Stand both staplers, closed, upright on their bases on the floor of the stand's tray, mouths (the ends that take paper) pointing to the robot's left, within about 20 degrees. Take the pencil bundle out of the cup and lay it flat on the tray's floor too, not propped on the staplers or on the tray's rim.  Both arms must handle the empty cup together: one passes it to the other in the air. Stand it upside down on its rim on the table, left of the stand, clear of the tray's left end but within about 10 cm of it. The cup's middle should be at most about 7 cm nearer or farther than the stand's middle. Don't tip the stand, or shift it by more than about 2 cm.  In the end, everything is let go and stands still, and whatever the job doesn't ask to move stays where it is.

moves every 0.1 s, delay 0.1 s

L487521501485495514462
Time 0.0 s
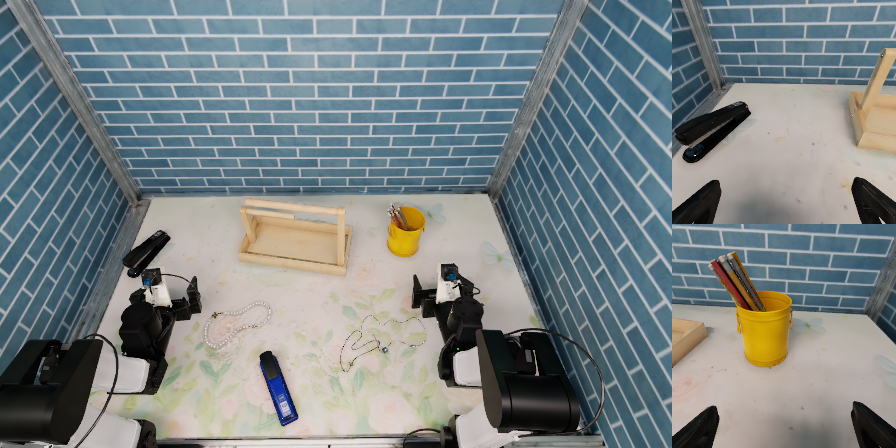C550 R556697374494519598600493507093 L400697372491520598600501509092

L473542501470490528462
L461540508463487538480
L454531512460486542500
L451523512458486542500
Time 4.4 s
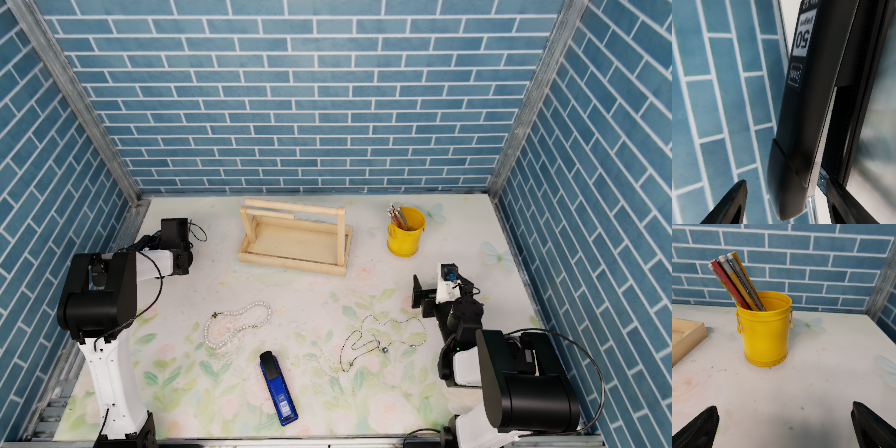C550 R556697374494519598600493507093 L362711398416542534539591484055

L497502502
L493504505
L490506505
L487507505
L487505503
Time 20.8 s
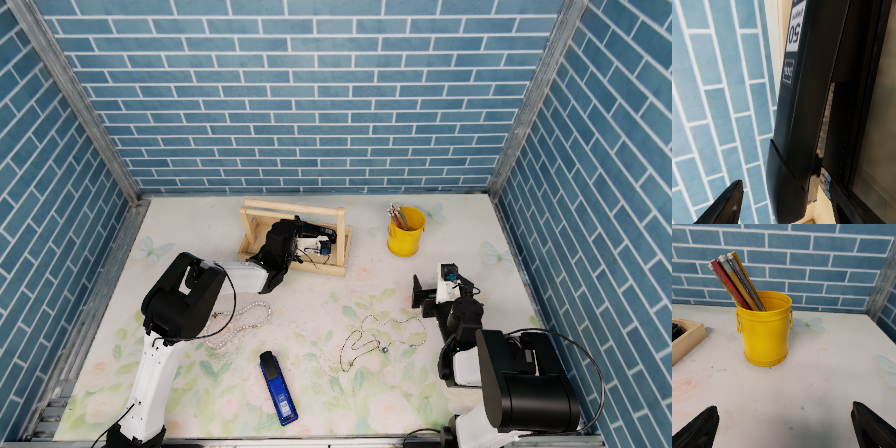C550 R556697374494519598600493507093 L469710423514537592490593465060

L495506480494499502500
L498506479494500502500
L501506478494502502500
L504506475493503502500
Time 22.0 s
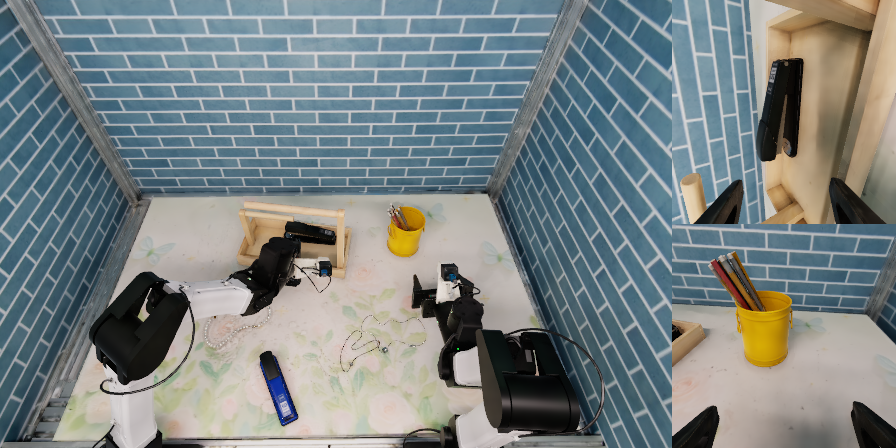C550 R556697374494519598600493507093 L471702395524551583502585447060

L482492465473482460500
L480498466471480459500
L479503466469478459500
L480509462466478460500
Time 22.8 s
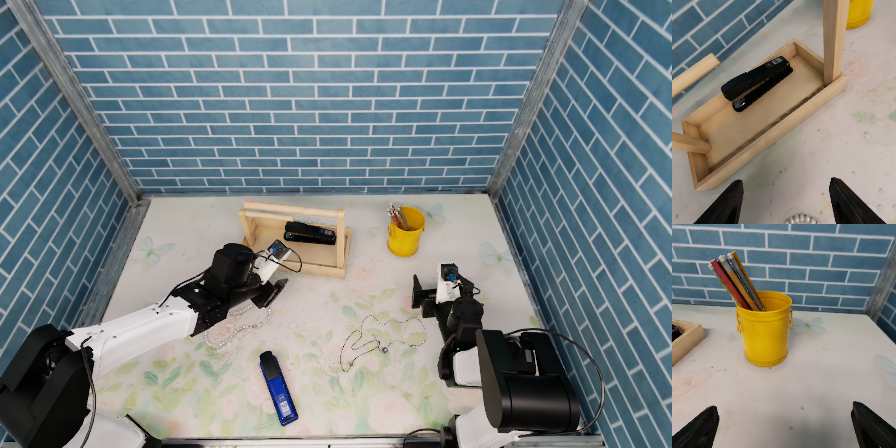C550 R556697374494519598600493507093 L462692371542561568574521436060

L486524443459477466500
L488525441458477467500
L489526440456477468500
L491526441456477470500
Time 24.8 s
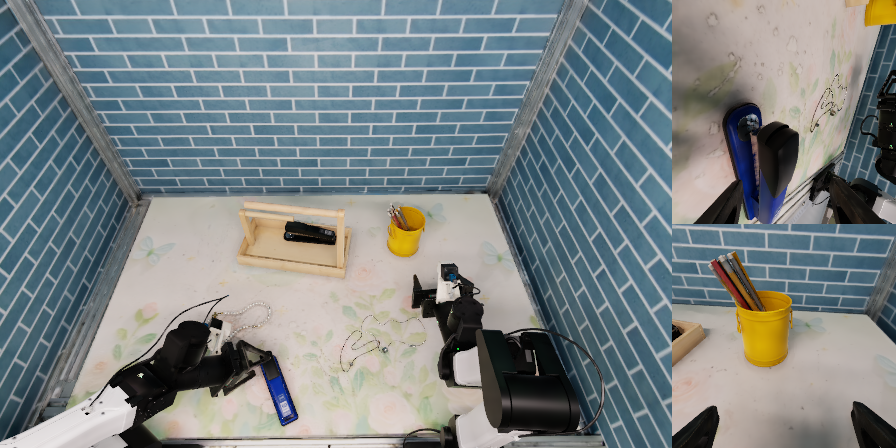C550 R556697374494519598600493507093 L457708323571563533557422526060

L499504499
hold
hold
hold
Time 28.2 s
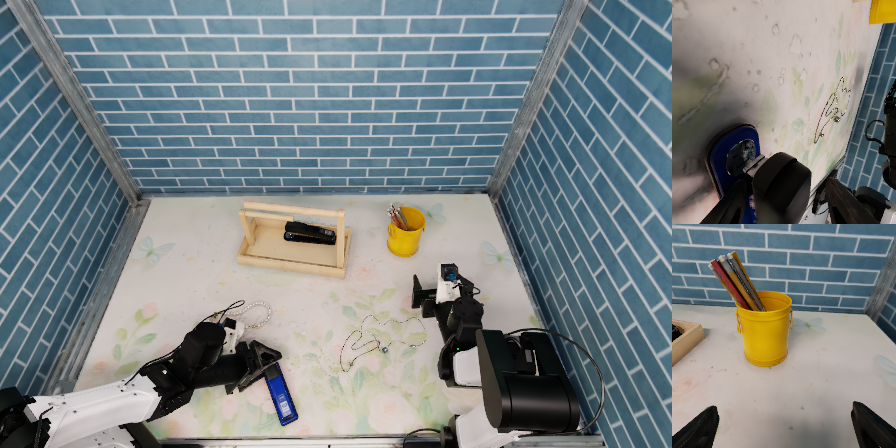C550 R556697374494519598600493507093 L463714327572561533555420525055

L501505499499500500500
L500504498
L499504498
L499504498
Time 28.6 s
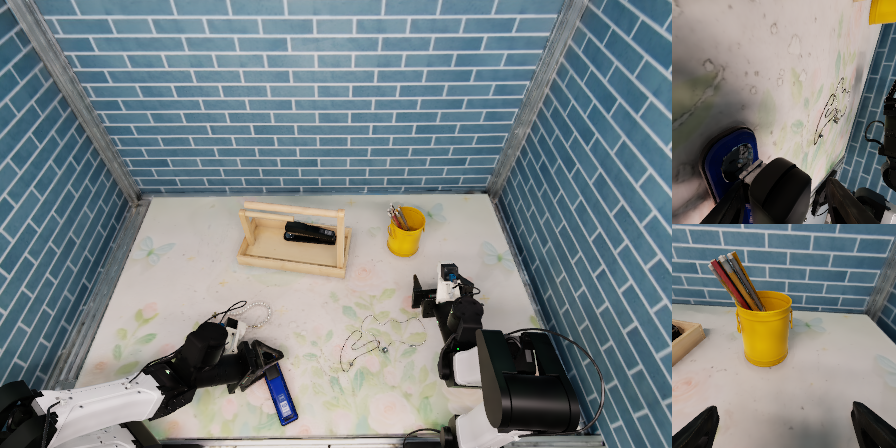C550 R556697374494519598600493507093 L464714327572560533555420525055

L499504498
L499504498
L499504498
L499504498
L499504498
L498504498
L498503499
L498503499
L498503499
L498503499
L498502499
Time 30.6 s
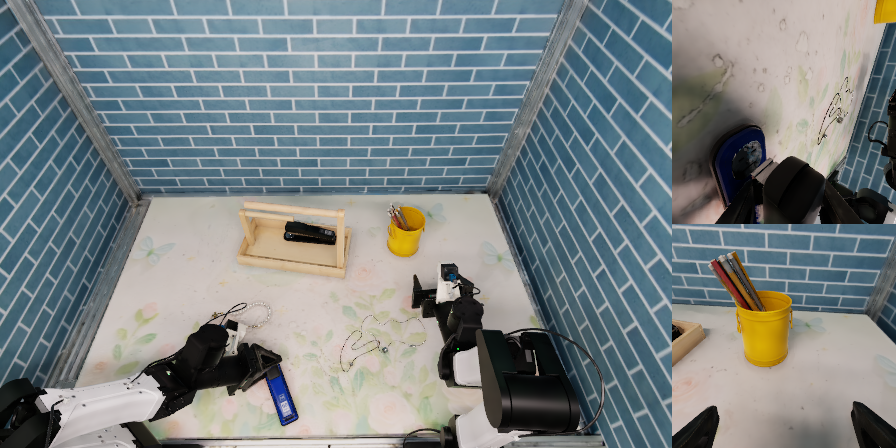C550 R556697374494519598600493507093 L463715327572561533555421526042

L498504499
L496505497497500502490
L495507495496501503490
L494502494495501504490
L493498493495501504490
L497485497498501502490
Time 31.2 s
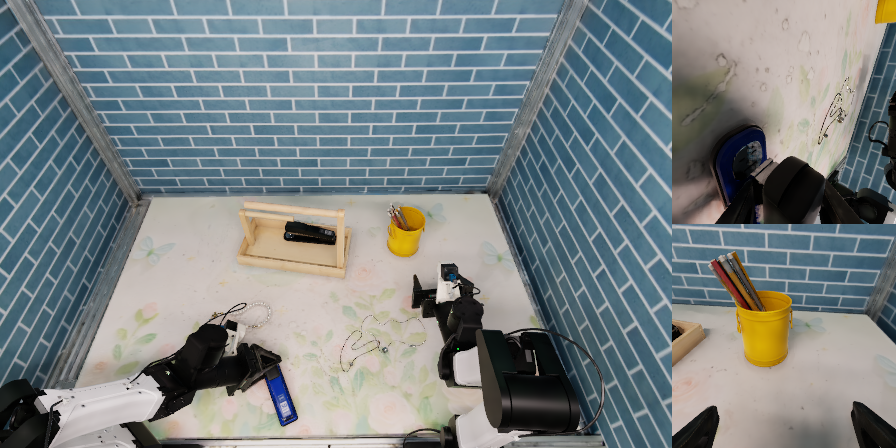C550 R556697374494519598600493507093 L463715326572562532556421526042

L503471504502500499490
L506472507503500497490
L507474508504500496490
L507480507503501496490
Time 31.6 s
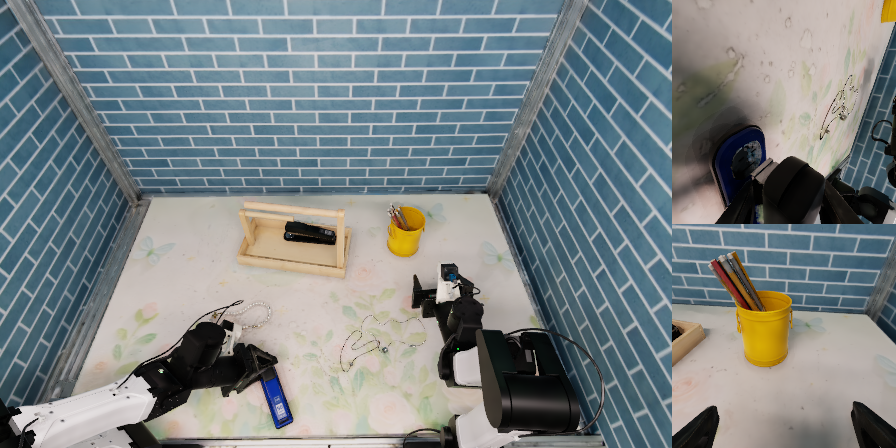C550 R556697374494519598600493507093 L461713325570565531558424528042

L507482507503501496490
L509480509504501495490
L510478510505501494490
L509480509505501495490
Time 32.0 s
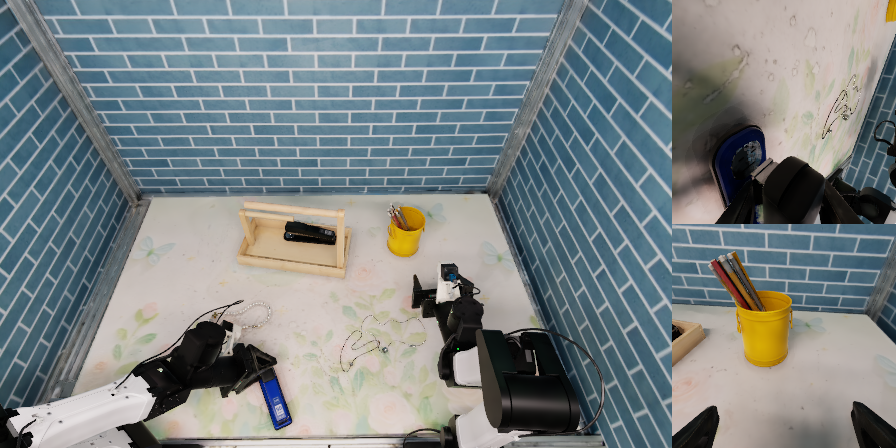C550 R556697374494519598600493507093 L461713325569565531559424529042

L506486505504501496490
L504492502502501497490
L503496500
L502497500
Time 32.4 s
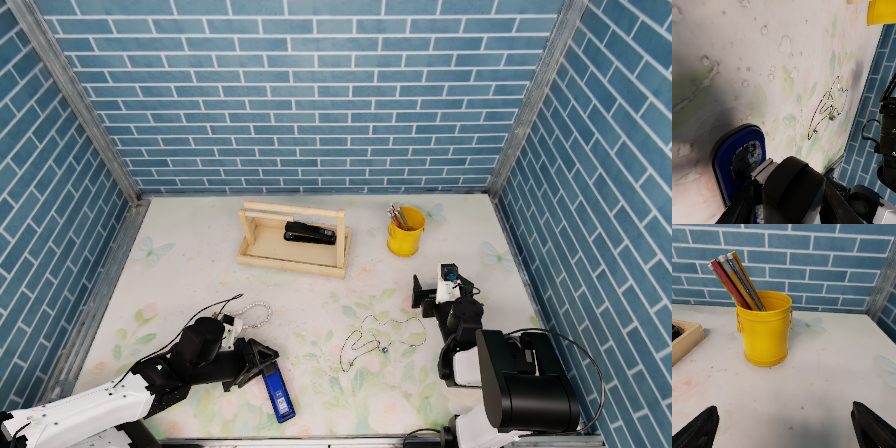C550 R556697374494519598600493507093 L462709326571562533557422526042

L502498501
L501498501
hold
hold
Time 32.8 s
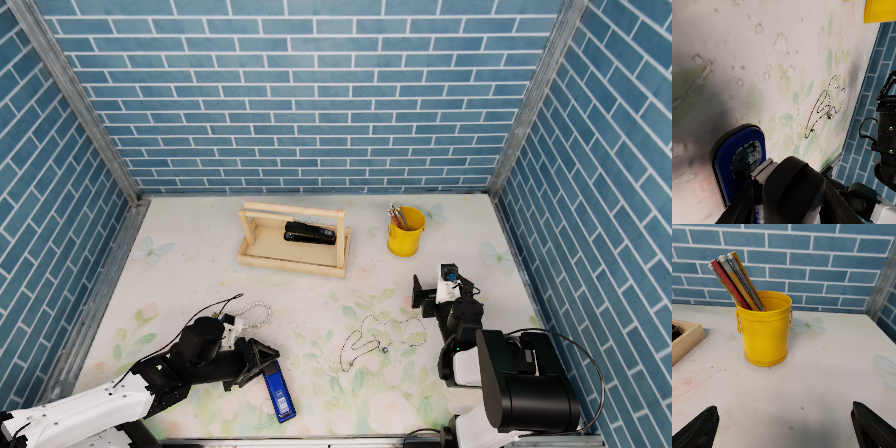C550 R556697374494519598600493507093 L463708326572561532556421525042

hold
L496489511499492501490
L492477522498484503490
L491464549499470502490
L489461569499460501490
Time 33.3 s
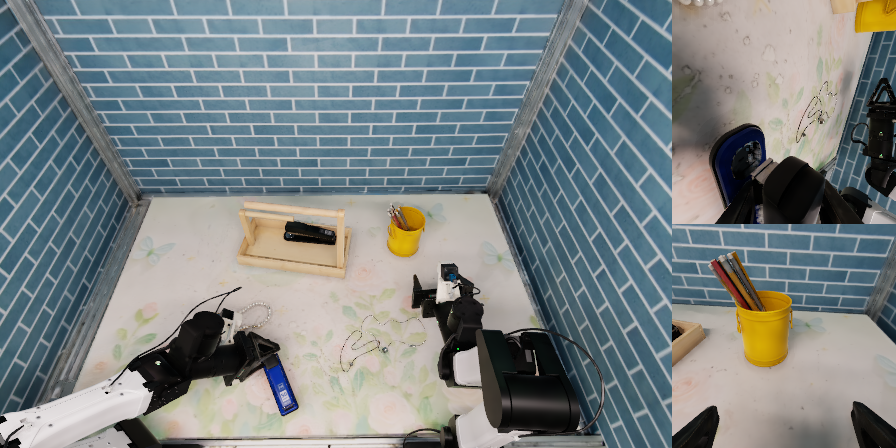C550 R556697374494519598600493507093 L464702331571560537553420528042

L485473582498452500490
L479485587497448500490
L475493587498445498490
L473492589502444495490
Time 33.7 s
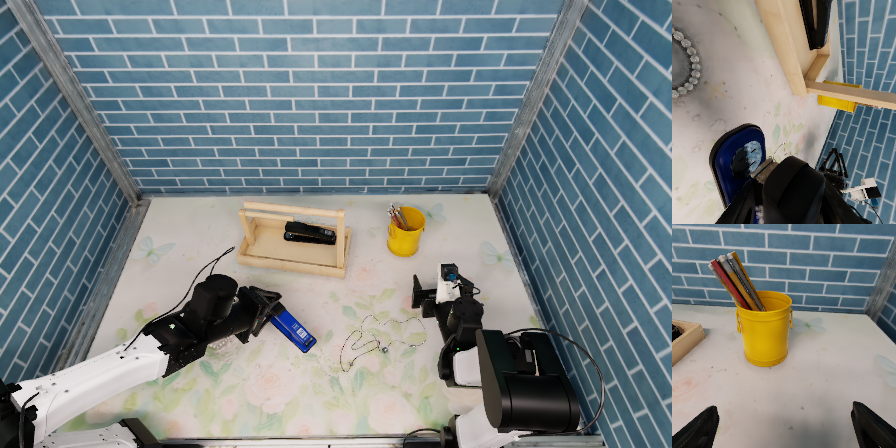C550 R556697374494519598600493507093 L464691355552559562537419546042

L475498584504450496490
L478506579504457498490
L485510574503468499490
L493511572502478500490
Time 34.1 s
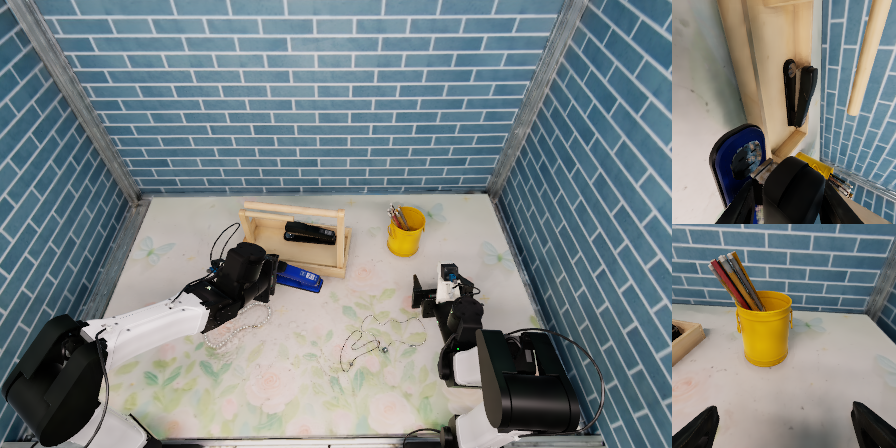C550 R556697374494519598600493507093 L461692381523559578513419557042

L497507557503485500490
L499504543503490500490
L497503521502492501490
L495503510502494502490
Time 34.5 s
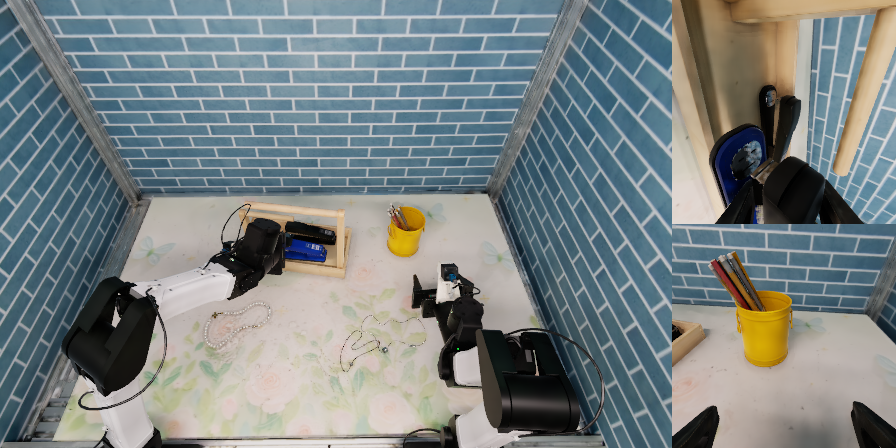C550 R556697374494519598600493507093 L462695399515557581505418557042

L492504504501494502490
L492504503501494502490
L492504503501494502490
L492504503501494502490
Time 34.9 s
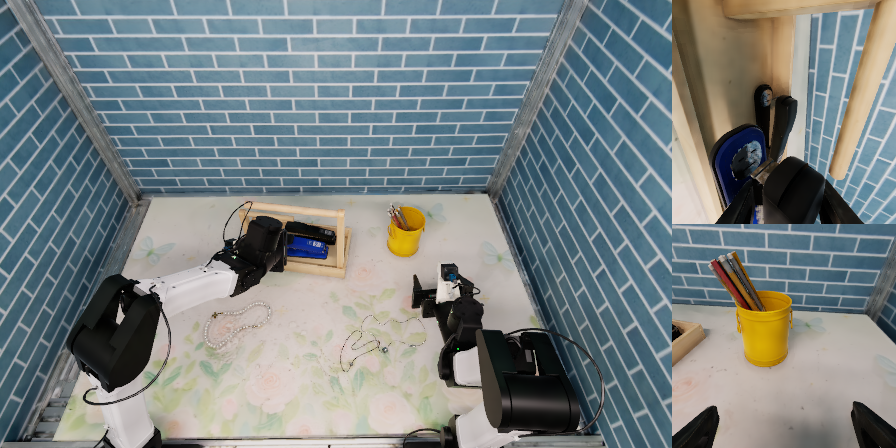C550 R556697374494519598600493507093 L463694400515557581504418557042

L493504502501495502490
L495504501500496502490
L497502501
hold
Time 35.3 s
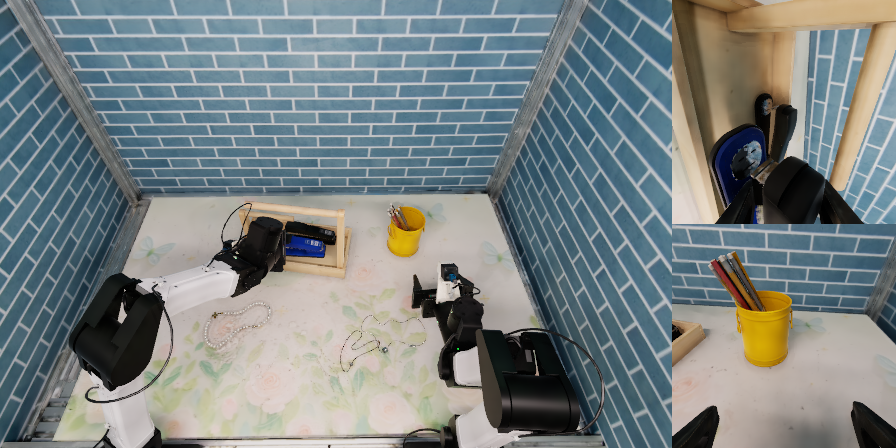C550 R556697374494519598600493507093 L461695401510556582503417556042

hold
hold
hold
hold
hold
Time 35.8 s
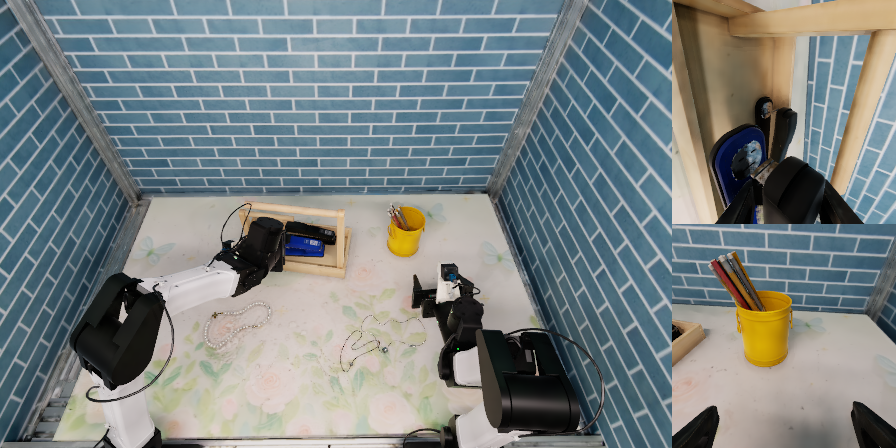C550 R556697374494519598600493507093 L460695401509556582502417556042

hold
L500502498
L500502498
L500504501500499498490
L501507504501497495490
L501507504501497496490
L501504503501498496490
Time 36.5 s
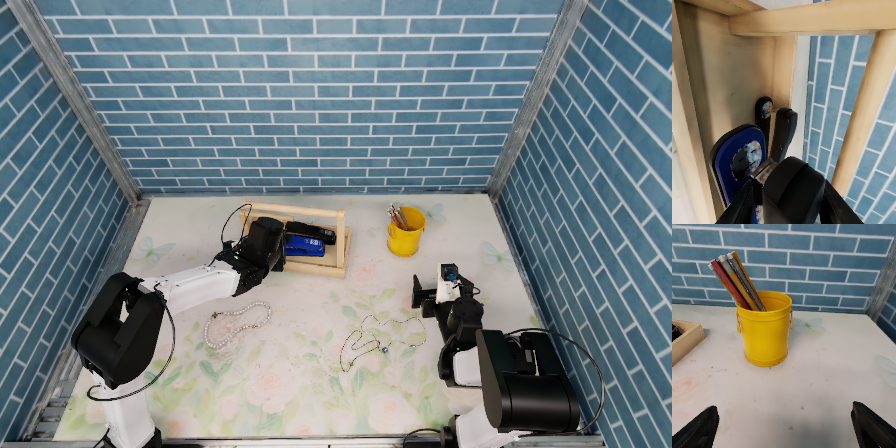C550 R556697374494519598600493507093 L460696401509556582501417556042

L501499502502499498490
L501497502502499498490
L501496502
L500497502
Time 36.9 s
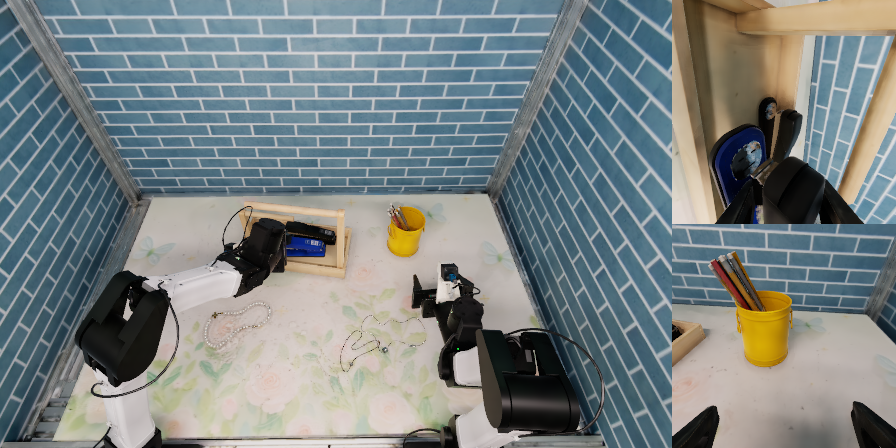C550 R556697374494519598600493507093 L461698402509557582499418557042

L500497502
L500498501
hold
hold
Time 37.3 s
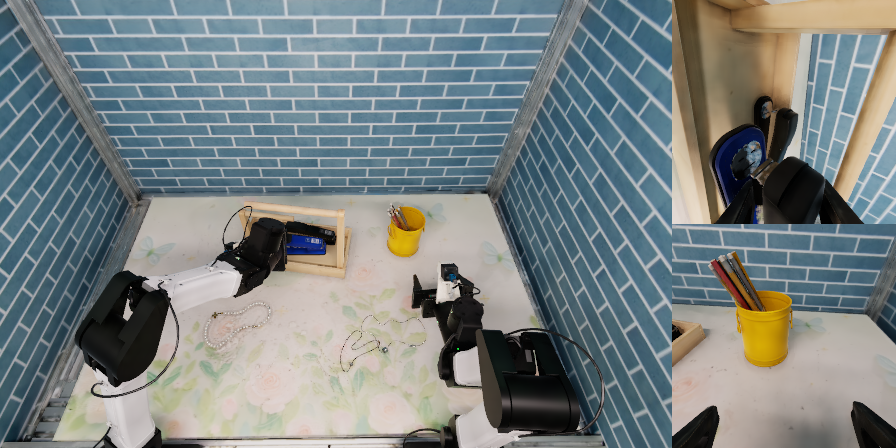C550 R556697374494519598600493507093 L461697402509555583498417556042

L499501499
L499502499
L499502499
L500502499
L500502498
L500502499
L499502499
L512507508502503498490
L525512517504505496490
L532524522502509499490
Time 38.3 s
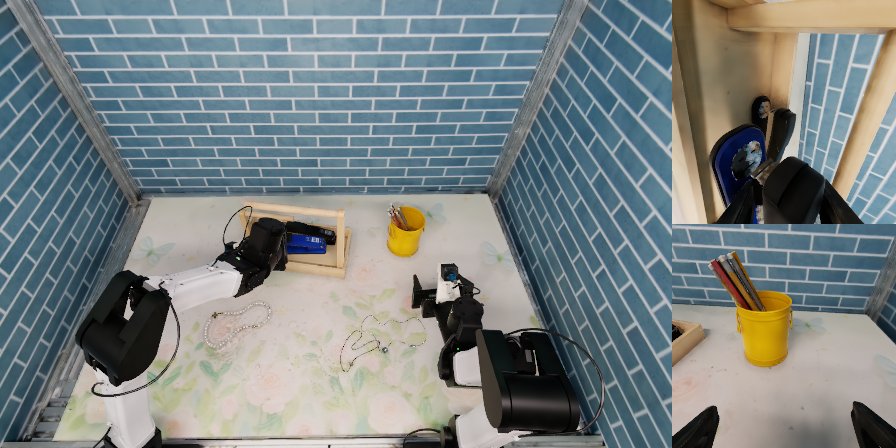C550 R556697374494519598600493507093 L461698403509554584497416555041

L536530524500511502490
L528527522497510505490
L518524522495507507490
L518510519498505505490
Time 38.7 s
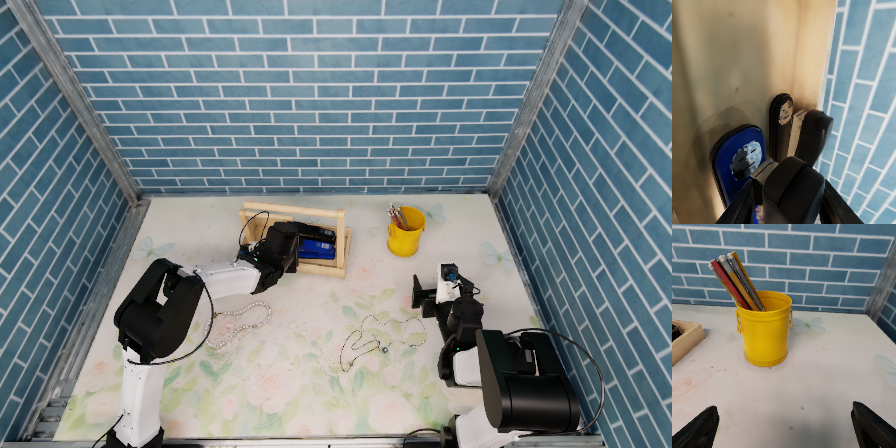C550 R556697374494519598600493507093 L468710410511557581502418557041

L521501514499503502490
L516498507
L509498503
L505500500
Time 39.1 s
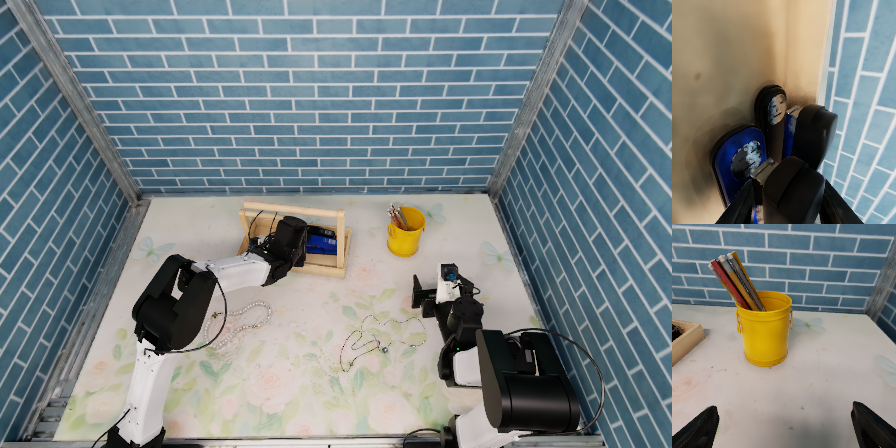C550 R556697374494519598600493507093 L472712415512557581504418557041

L503502499
L503501500
L503501500
L503501500
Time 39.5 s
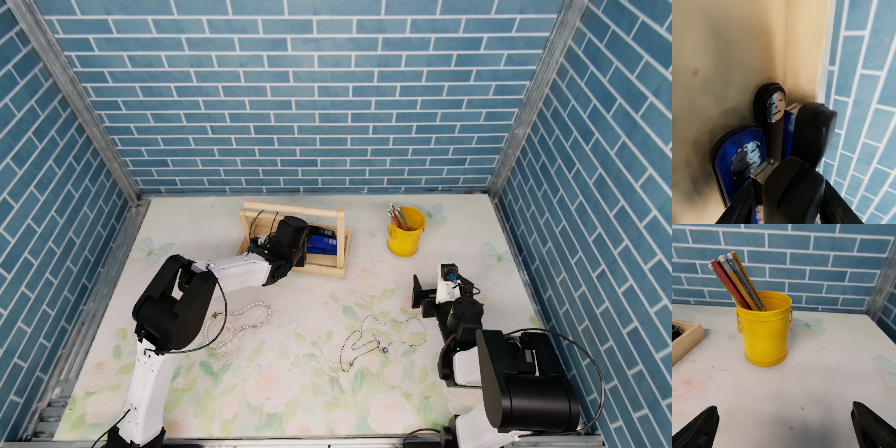C550 R556697374494519598600493507093 L472712415512557581505418557041

L503501500
L503501500
L502501499
L502500499
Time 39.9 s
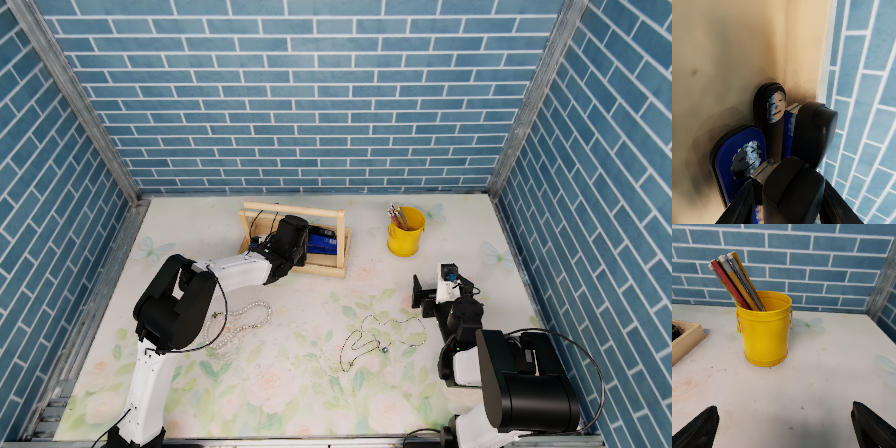C550 R556697374494519598600493507093 L472712415512558581505419558041

L502500499
L502499499
L502499500
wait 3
L500500500501500499521
L500500500501500499521
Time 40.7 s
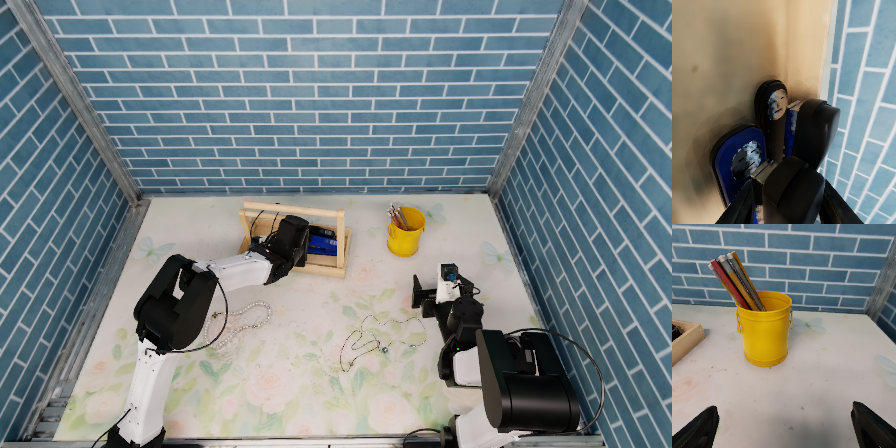C550 R556697374494519598600493507093 L473712415512558580506419558042

L500499500501500499519
L499503498
L499502495
L500500492
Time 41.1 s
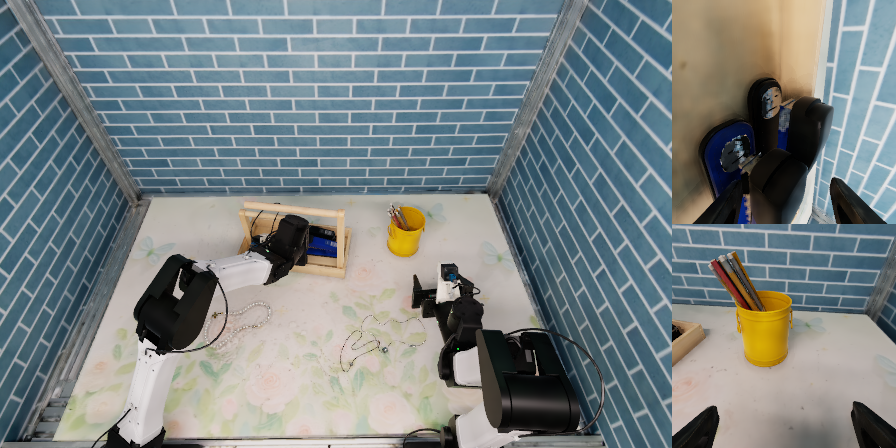C550 R556697374494519598600493507093 L473711415513557581505418557061

L500500493
L499501493
L498501493
L496501494
L496501494
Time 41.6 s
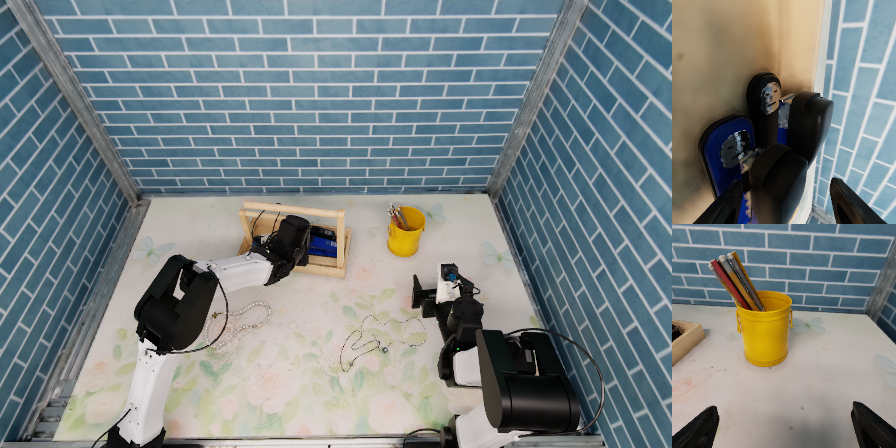C550 R556697374494519598600493507093 L474711415514556581505418556061

L496501494
L496501494
L497501495
L497501497
